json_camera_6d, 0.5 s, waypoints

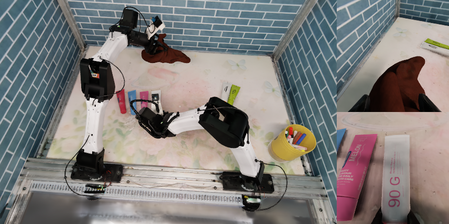R -54 5 941, -9 -35 93, 99 -10 6, 26. L -24 -318 923, 86 3 51, 28 81 -51, 58. Camera 830, 2 -51 -86
{"right": {"position": [-0.054, 0.005, 0.941], "rotation": [-0.075, -0.932, -0.355, 0.993, -0.102, 0.059], "gripper": 0.026}, "left": {"position": [-0.024, -0.318, 0.923], "rotation": [0.431, -0.582, -0.690, 0.280, 0.813, -0.511], "gripper": 0.058}}

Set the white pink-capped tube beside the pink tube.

{"right": {"position": [-0.054, 0.003, 0.945], "rotation": [-0.047, -0.923, -0.383, 0.997, -0.066, 0.038], "gripper": 0.058}, "left": {"position": [-0.024, -0.318, 0.922], "rotation": [0.431, -0.581, -0.691, 0.280, 0.813, -0.510], "gripper": 0.032}}
